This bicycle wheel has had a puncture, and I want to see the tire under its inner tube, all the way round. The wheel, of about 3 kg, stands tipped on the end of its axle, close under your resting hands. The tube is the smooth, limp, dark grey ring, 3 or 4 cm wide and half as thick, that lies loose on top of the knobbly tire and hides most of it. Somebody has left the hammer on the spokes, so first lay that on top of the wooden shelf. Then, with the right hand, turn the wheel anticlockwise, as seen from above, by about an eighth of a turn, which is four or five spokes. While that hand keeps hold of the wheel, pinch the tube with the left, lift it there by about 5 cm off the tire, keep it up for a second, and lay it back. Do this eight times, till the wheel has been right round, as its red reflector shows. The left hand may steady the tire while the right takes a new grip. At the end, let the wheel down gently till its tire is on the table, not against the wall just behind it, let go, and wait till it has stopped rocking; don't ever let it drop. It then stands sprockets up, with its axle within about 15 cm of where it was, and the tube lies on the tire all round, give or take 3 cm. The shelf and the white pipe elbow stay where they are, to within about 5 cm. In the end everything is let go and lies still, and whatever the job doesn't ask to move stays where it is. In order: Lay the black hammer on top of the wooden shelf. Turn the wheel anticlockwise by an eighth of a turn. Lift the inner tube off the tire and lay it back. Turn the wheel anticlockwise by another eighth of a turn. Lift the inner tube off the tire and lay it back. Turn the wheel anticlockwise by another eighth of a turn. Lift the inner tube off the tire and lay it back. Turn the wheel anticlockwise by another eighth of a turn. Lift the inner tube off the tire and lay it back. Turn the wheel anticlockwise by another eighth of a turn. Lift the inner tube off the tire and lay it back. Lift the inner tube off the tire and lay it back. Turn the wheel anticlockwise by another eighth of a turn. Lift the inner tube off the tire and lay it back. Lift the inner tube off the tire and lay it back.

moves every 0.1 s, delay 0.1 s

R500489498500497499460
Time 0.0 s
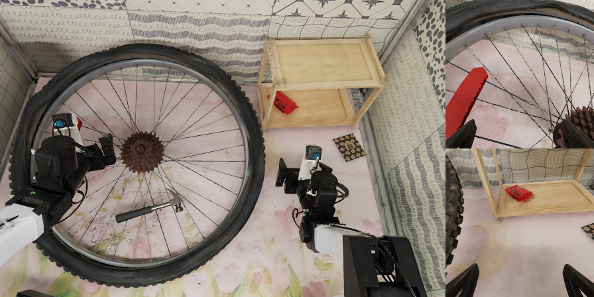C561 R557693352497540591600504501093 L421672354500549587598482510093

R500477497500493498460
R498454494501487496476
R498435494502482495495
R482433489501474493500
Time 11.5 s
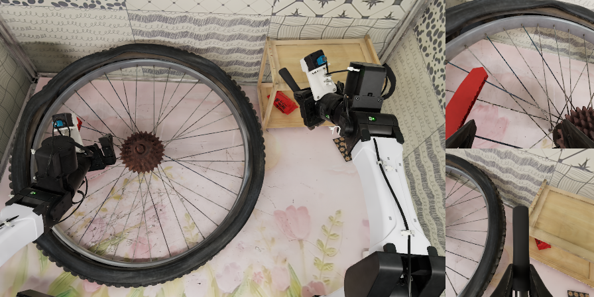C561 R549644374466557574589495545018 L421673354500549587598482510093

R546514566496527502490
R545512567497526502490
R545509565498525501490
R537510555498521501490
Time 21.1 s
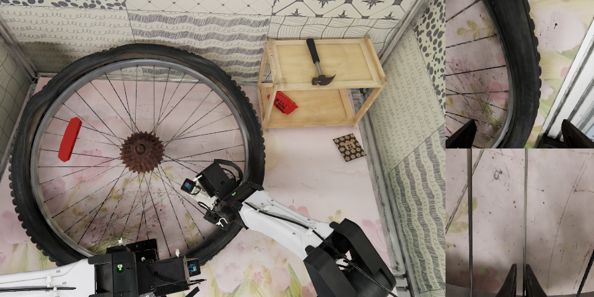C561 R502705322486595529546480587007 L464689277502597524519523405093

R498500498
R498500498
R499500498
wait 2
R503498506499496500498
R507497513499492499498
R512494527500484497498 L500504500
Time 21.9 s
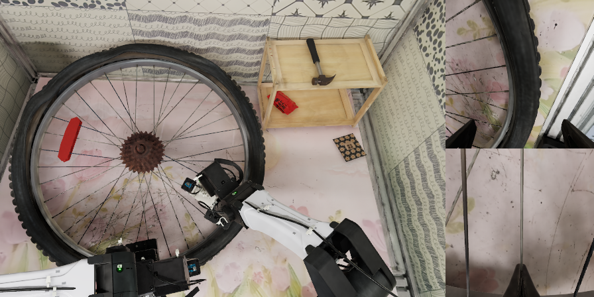C561 R502705323486595529545480587003 L464689277502597524519523405093

R517491538501478495498 L501507500
R517489548502473494498 L502514501
R515487554504470493498 L504518502
R511486557505469493498 L505523502
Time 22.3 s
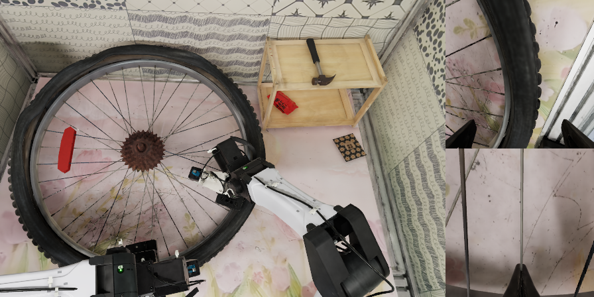C561 R508703334484596523527482595003 L464691277502597524519523405093

R506486558505468493498 L506525503500500501500
R501486557505469494498 L506524503
R496487555504470495498 L506521503
R493489546503474496498 L505516504
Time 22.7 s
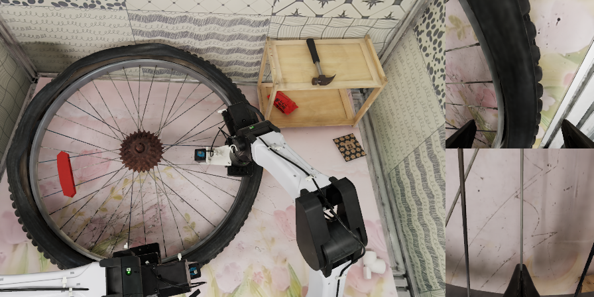C561 R511699353485597520495479598003 L464698277501597523519523404093

R491492537501478497498 L505512504
R491495524500484499497 L504508503
R492497516500488499498 L502506502
R495499506499494500498 L500505502
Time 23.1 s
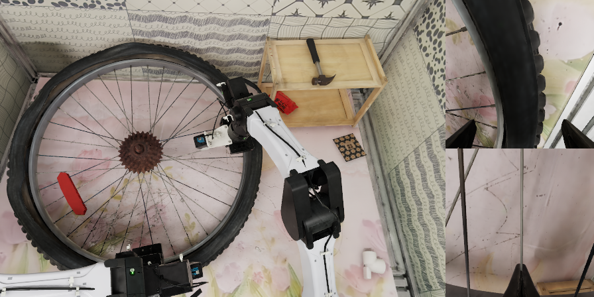C561 R509696366485597520472477593003 L465701277503597524519523405093

R496501501499497501498 L499505502
R498502498 L499505502
R498502498 L499505502
R498502498 L499504501
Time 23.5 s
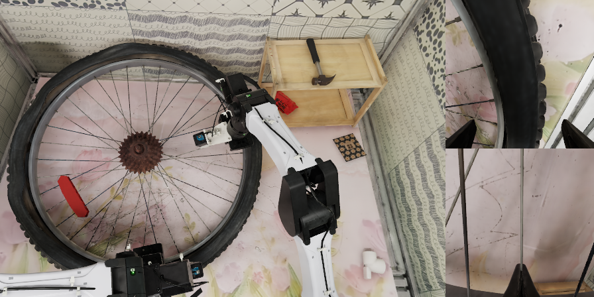C561 R509695368485597520469477592003 L466701278502597524519523405093

R497502497 L499502500
R497502497
R498502497
R498502498
R498502498
R498502497
R498502498
R498501498
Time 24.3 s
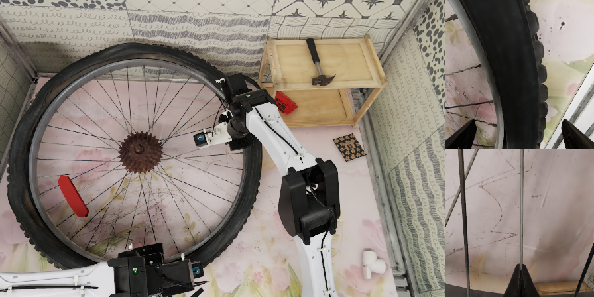C561 R509696368485597519469477592003 L465702278501597524519523405093

hold
hold
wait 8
R499500500 L499502500500501501460
R500500500 L497503500500502501460
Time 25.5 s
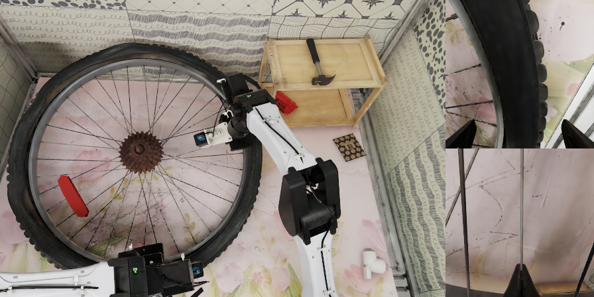C561 R509696368484597519469477592003 L465702278501597524519523405084

L497503500500501501460
L499502500500501500469
L501500501500500499478
L502499500500500499493
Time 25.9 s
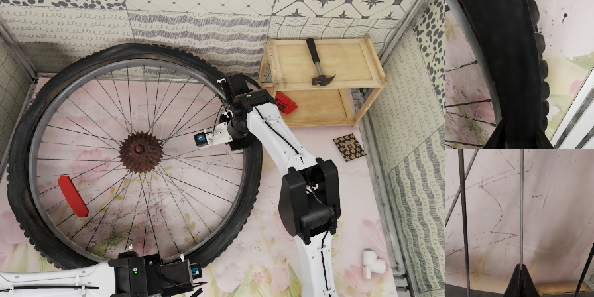C561 R509696368484597519469477592003 L464703278500597524518523404030

L501499500499500500494
L499500500499500500495
L497496498499500501495
L494492496499500503505
L492484494499499503500
L490476492498500504500
L492469493499499502500
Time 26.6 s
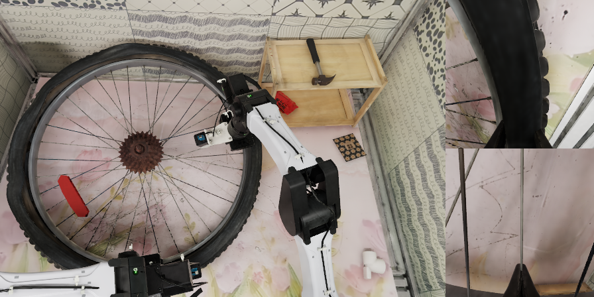C561 R509696368484597519469477592003 L463702277498597523517523404029

L497465493
L504468494500499496500
L508472496501499494500
L508480498501499494500
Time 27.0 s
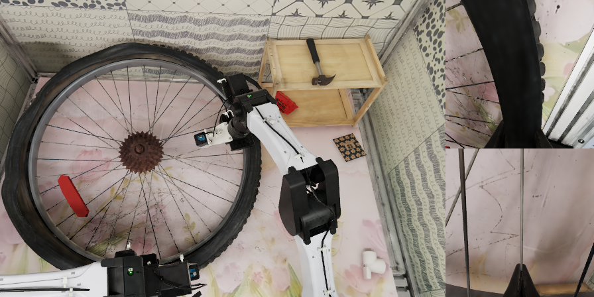C561 R509696368484597519469477592003 L462695276496597523516523404029

L507485498501499495500
L507488499500499495500
L507488499500499495500
L507488499500499495500
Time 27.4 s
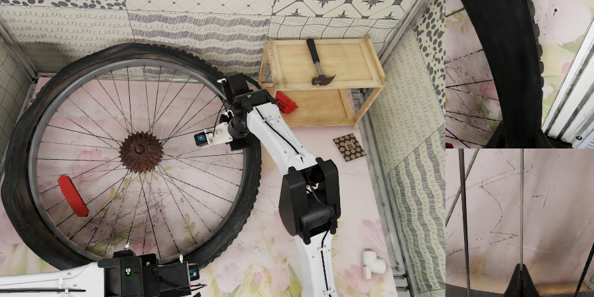C561 R509696368484597519469477592003 L462693276496597523516523404029

L507488499501499495500
L506490499501499496500
L505493499501499497500
L502497500
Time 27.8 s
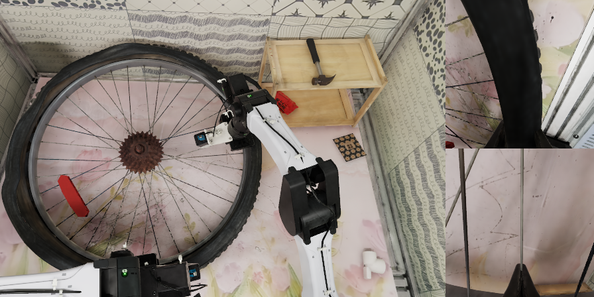C561 R509696368484597519469477592003 L464691275499597523517523404029

hold
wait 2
L499507501
L499513501
L498521502
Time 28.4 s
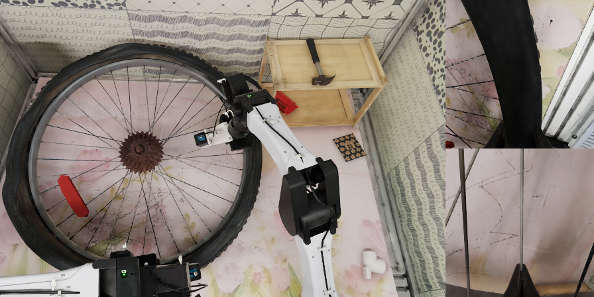C561 R509696368484597519469477592003 L464690275500597523518523404029

L496528502
L497528503
L497526503
L498521503
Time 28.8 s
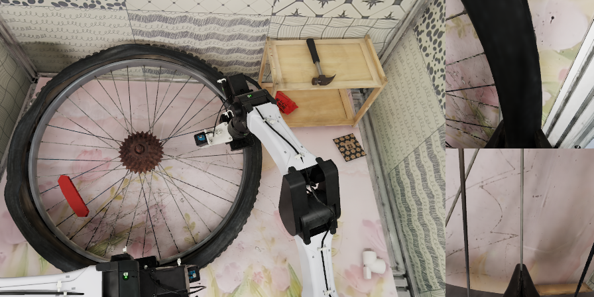C561 R509696368484597519469477592003 L464696275501597524519523404029

L498518504
L498516504
L496516503499502503500
L495516503499502503500
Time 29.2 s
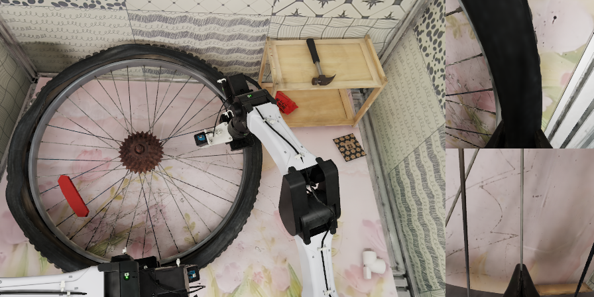C561 R509696368484597519469477592003 L464699276502597524519523405029

L495516503499502503500
L495515503499501503500
L496515503499501503500
L496514502499501504500
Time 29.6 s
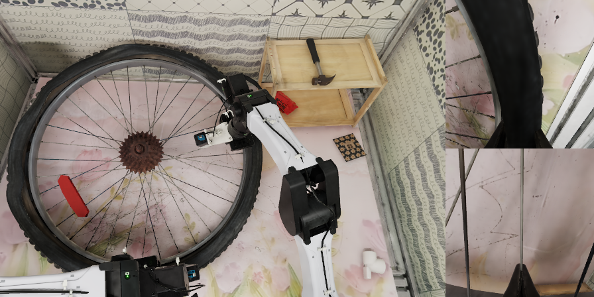C561 R509696368484597519469477592003 L464700276503597524519523405029

L495513502499502504500
L495511501499502503500
L495510501499502503500
L495510501499502503500
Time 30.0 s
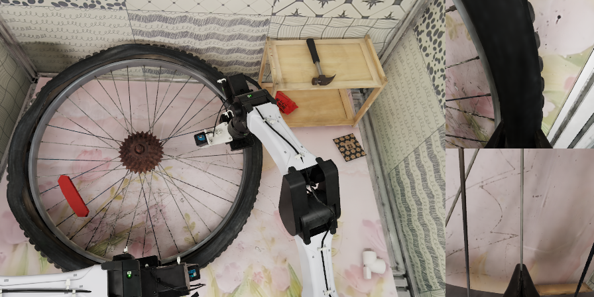C561 R509696368484597519469477592003 L464701276502597524519523405029

L495510501499502503500
L495509501499501503500
L496507500
L498504499
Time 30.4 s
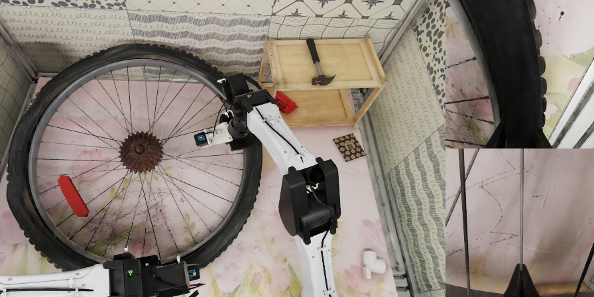C561 R509696368484597519469477592003 L463703277501597524518523404029

L498503499
L497503499
L497502499
L497502499
L498502499
L499502499
L499502499
L499502499
L499502499
L499502499
L499502499
L499502499
L499502499
L499502499
R500498499500500499530 L499501500
R500496499500500499530 L500501500500500500500
R502481496501501498520
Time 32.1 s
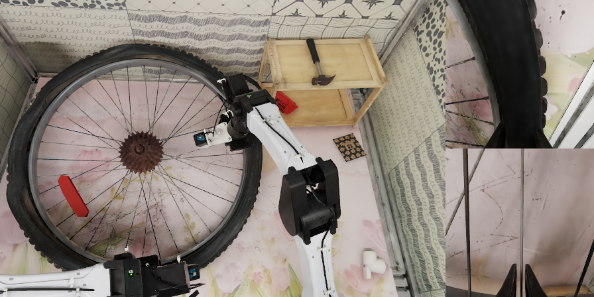C561 R507696367481597518469477592021 L463703277501597524518523404029

R509466495502502495500
R512451491503504495500
R512442487504505495500
R513449473503512497500
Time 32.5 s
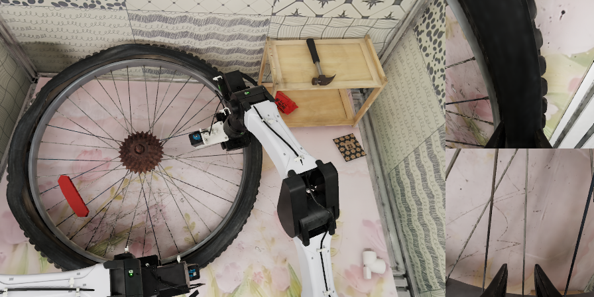C561 R504689364478596515468478592031 L463703277501597524518523404029

R514461464502519498500
R513482451500528499500
R509496450501535500500
R502508453502540501500
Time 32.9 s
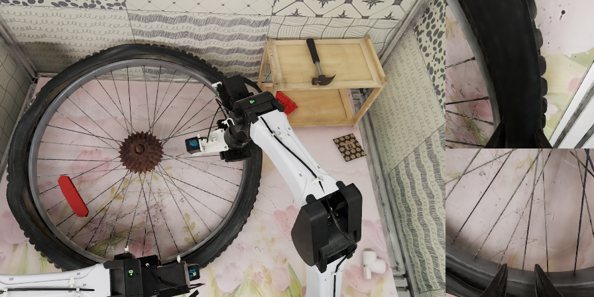C561 R504679347476596513480482596031 L463703277501597524518523404029

R498512461505544502500
R498515475507543502500
R499517485508541502500
R503515501509534500500
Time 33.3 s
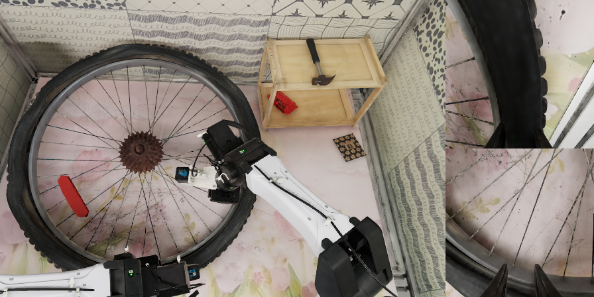C561 R499686325477596513511489599031 L463703277501597524518523404029

R507513510510528499500
R510504519511521498500
R511497522512515497500
R511492522512511497500
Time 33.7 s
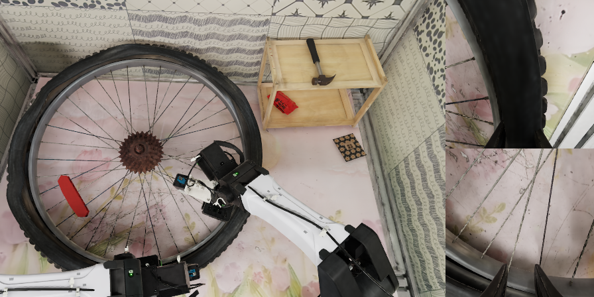C561 R498692320478596516531491595031 L463703277501597524518523404029

R511491521511508496500
R513493518510507495500
R513494518510506494500
R512494516509506495500
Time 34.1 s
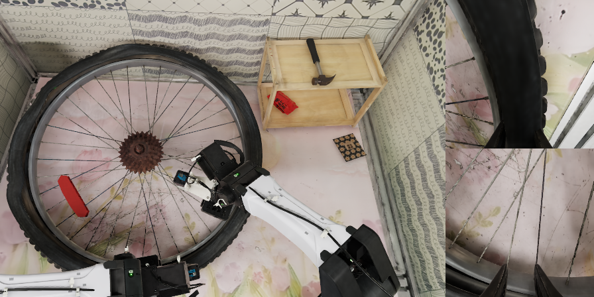C561 R498691322478595520534489593031 L463703277501597524518523404029

R511496513507505495500
R510498510505504495500
R508500507503502496500
R505501504502501497500
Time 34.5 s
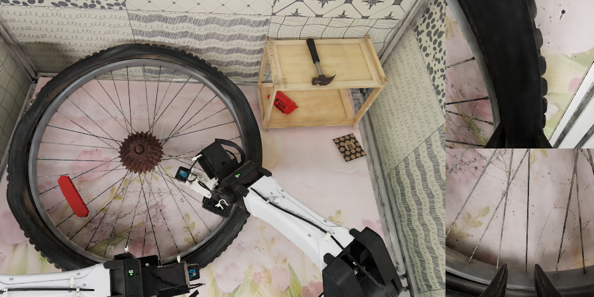C561 R499690324481595526537483591031 L463703277501597524518523404029

R502501502
hold
hold
hold
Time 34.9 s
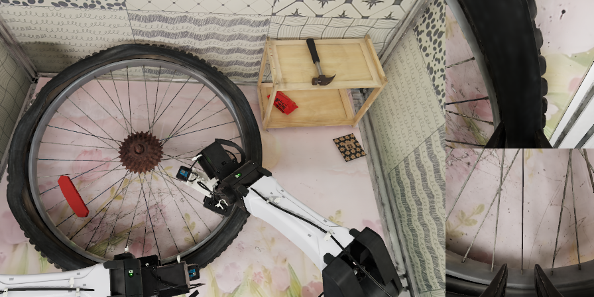C561 R500690325483595527538480591031 L463703277501597524518523404029

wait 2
R502513501
R504525502
R507535504
R508538506
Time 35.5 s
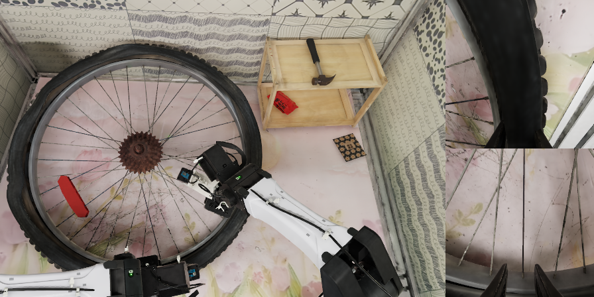C561 R501694325483595528538480591031 L463703277501597524518523404029

R504533508
R502528507
R498518505
R498511503
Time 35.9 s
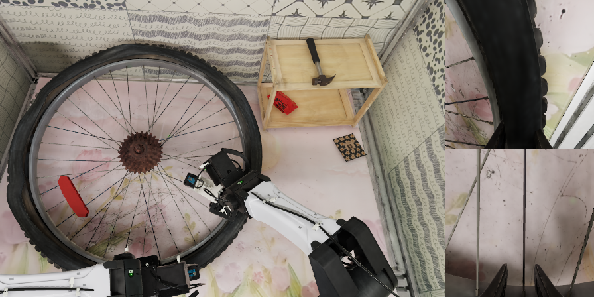C561 R504702326485595528538480590031 L463703277501597524518523404029

R498508501
R499508499
R500509498
R501509497
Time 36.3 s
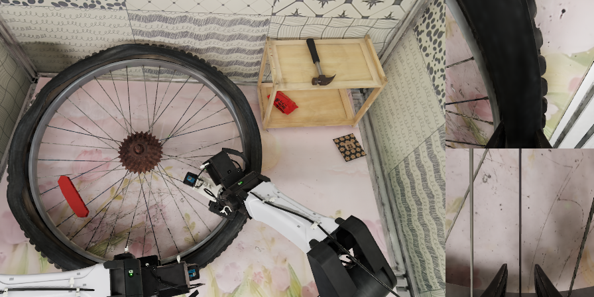C561 R503703328483594530538478590031 L463703277501597524518523404029

R501508497
R501505498
R500502499
hold
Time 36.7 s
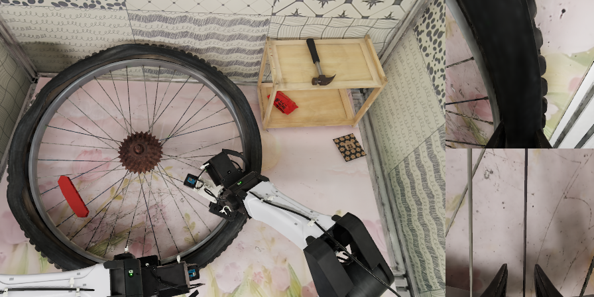C561 R504705327483595528537480591031 L463703277501597524518523404029

hold
hold
R500500500500500499468 L500498500500500500540
R500500500501500499468 L500495499500500500540
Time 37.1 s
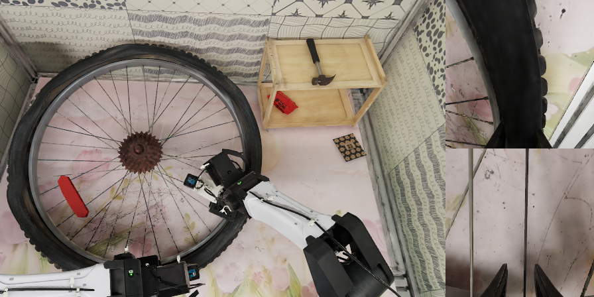C561 R503705327483595527537481591021 L463703277501597523518523404037

R500500500501500499488 L501490498500500499540
R500501498 L504484498501500498526
R504499506500496499500 L505484498501500498518
R507497514500492498500 L507484499501500497505
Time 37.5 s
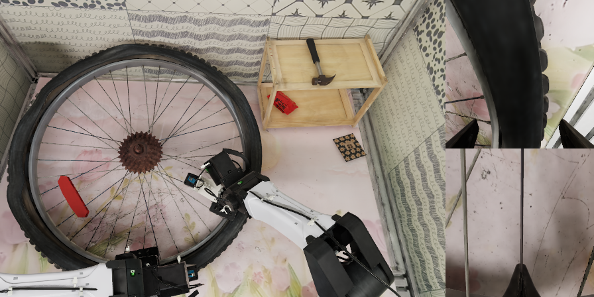C561 R504705328483594528538480590003 L461704277498597523517523404090

R510494528500484496498 L509485500501499495500
R513490540501478494498 L509486500501499495500
R512486550502473493498 L510487501501498495500
R509483555504470493498 L511488501502498495500
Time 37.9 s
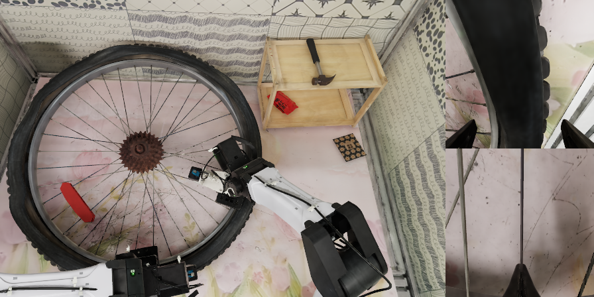C561 R507704335483596523525481595003 L461704277497597523517523404092

R504481558505468493498 L510491502501497495500
R500481559506467493498 L509494502501497495500
R494481558505468494498 L509494502501497495500
R490482554504470495498 L509495501501497495500
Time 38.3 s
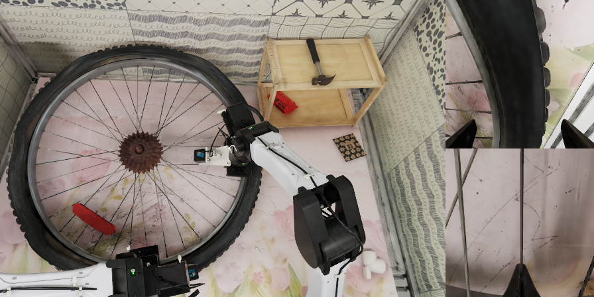C561 R510700353484597519494479598003 L462703277498597523518523404092

R488484546503473496498 L508495501501497496500
R486487537502477497498 L508496501501497496500
R488490524501483498498 L507496501501498496500
R490493515500488499498 L507495501501498497500
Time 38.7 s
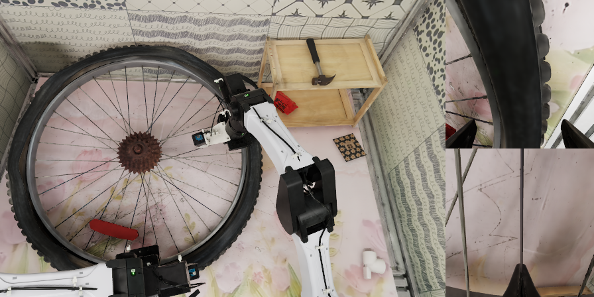C561 R507696370484597518467477592003 L462703277499597523518523404092

R494496505499494500498 L506495501501498497500
R496497500498496500498 L506495501501498497500
R497498497 L506495501501498497500
R496498498 L506495501501499497500
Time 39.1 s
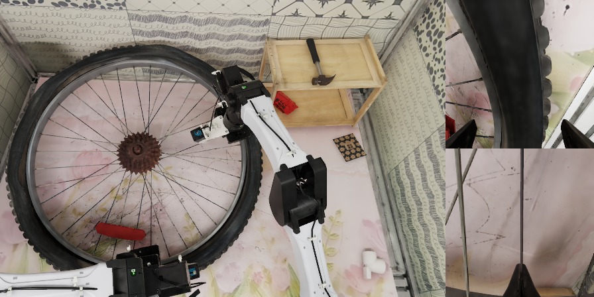C561 R506695373484597518461477589003 L463703277499597523520523405092

R497498497 L505496501
R497498497 L503497501
R498498497 L501498501
R498498497
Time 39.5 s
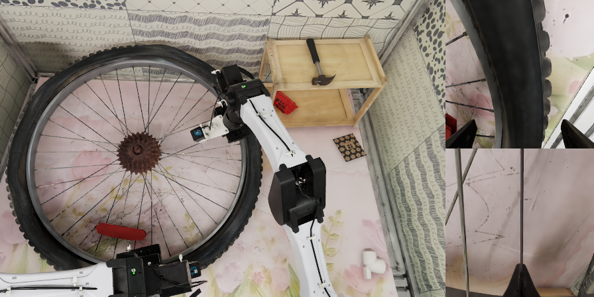C561 R506695374484597518460477589003 L464703277500597523521523405092

R499498497
R498499497
R499499497
R499499497
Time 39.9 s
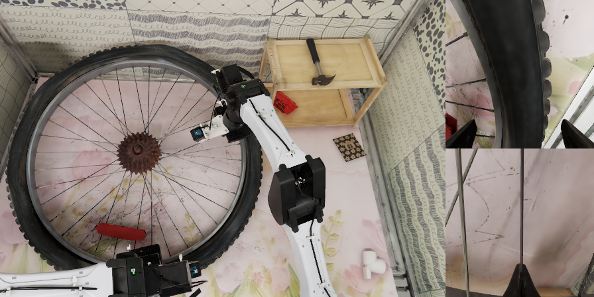C561 R506695374484597518460477589003 L464702277501597523521523405092

R499499497
R499499497
R499499497
R499499497
R499499497
R499499497
R500500499 L501502499500501502460
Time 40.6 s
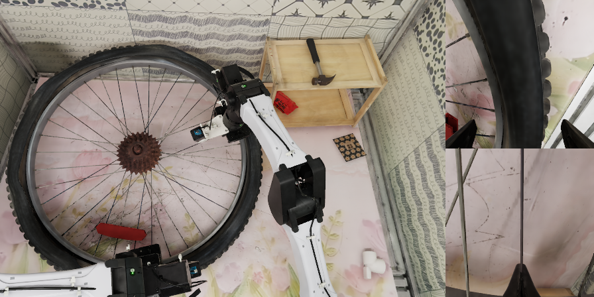C561 R506695374484597518460477589003 L464702277501597524521523405092

R500500500500500500498 L503503499499501503460
L503503499499501502460
L500505499499501503470
L497505498499501503479
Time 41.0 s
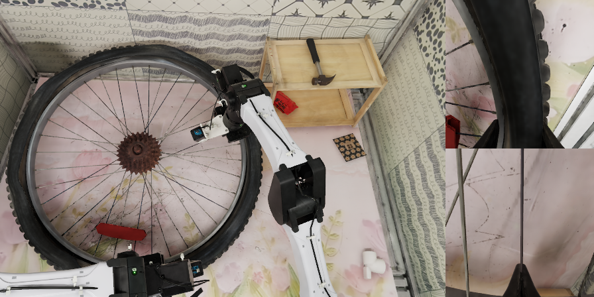C561 R506695374484597518460477589003 L465702278502597524522523405038

L497505498500500503493
L496505498499500504495
L495505498499500504495
L492502496499500505495
